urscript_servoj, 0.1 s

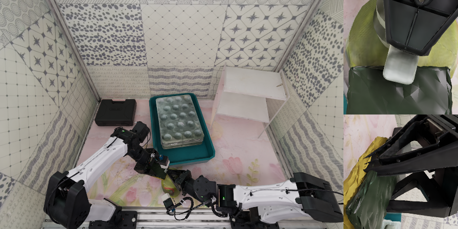R joints 81 75 31 28 26 -83, 142 60 190, 59 77 -26, 17 20 97, 2. L joints -26 78 61 -68 33 82, 170 121 155, -19 -54 -82, -94 33 1, 51. Camera -119 55 884, 64 0 -77, 0 -100 0
servoj([1.4079, 1.3019, 0.5420, 0.4847, 0.4602, -1.4449]) # right
rq_move(249) # right
servoj([-0.4510, 1.3645, 1.0580, -1.1864, 0.5782, 1.4290]) # left
rq_move(115) # left

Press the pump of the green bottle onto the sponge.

servoj([1.3910, 1.3496, 0.4778, 0.5396, 0.4345, -1.4462]) # right
rq_move(251) # right
servoj([-0.4516, 1.3635, 1.0572, -1.1844, 0.5782, 1.4282]) # left
rq_move(128) # left
